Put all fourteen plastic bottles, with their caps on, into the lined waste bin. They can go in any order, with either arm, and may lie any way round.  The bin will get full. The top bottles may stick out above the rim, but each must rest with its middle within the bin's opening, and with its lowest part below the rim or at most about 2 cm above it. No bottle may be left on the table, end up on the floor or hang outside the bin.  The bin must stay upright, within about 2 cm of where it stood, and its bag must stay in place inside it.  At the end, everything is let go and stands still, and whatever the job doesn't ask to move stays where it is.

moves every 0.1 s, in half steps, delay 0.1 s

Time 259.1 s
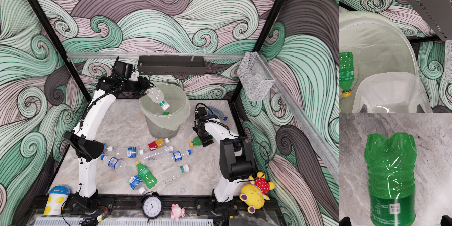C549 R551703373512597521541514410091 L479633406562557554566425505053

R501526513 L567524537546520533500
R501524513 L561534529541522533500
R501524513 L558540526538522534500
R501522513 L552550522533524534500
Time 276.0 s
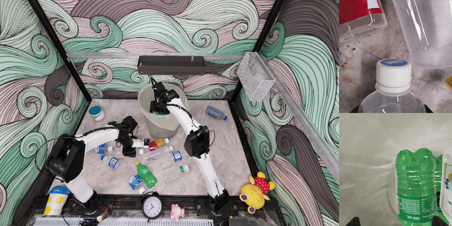C549 R481677407469587539595530508072 L450709354520598500508499400061

R506366504538474513500 L504426509507492491500
R509372494537472511500 L504420509508492488500
R511376489536472509500 L505420511507490486500
R519368473538466504513 L506414510508488484500
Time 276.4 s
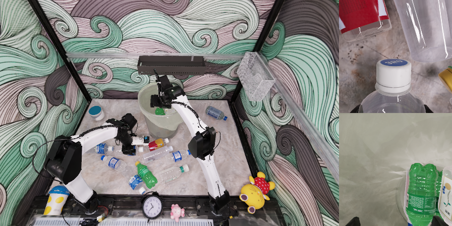C549 R481662407460579546592533522072 L450703355521598501510499400061

R523360460541460500513 L506408510508486482500
R524366438541456494507 L508400510509484479500
R527372422539452490500 L509394511510484477500
R527398413533454486500 L507394508510482477500
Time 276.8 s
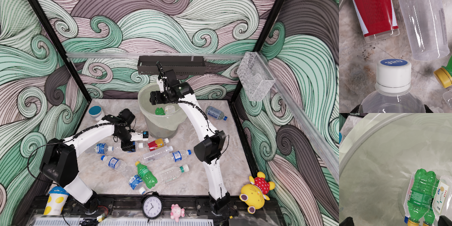C549 R484646400451572549586528543085 L451695356525597505516501401061

R525422414530456483500 L509396507508482477500
R525446412525458481500 L509398505508482477500
R524460410522460480500 L509398505510484477500
R525466408520460481500 L507398506510482477500
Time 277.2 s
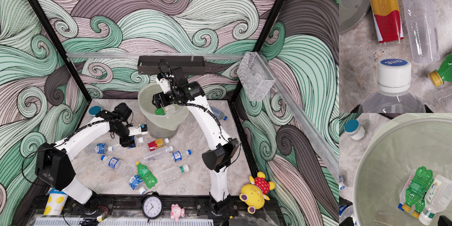C549 R488636388447570548577516562085 L452684358531595509523502403061

R523468402520458481500 L507396506512482476500
R520472401518458482500 L509394507511482474500
R522480400518458480500 L509396507511482474500
R523496402516458481500 L510396509511482474500
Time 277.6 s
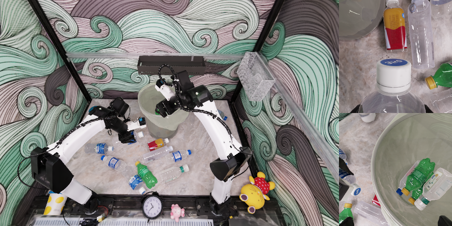C549 R492633374446573543565504576085 L454674359537592515532503405061

R523506402513456479500 L510396509511482474500
R520520407511456480500 L510396509513482473500
R518528413510454481500 L510394509513482473500
R517544420507454480500 L510396509513482473500
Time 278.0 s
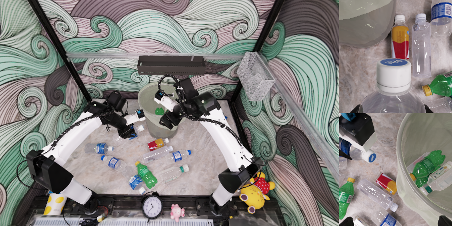C549 R495636360447577535549495587085 L456664362543588520540502408061

R515552427503456481500 L511394511513482473500
R511558433501456482500 L512400513513482473500
R511560437500458483500 L512404513513482473500
R510560440500458485500 L511412515512484476500
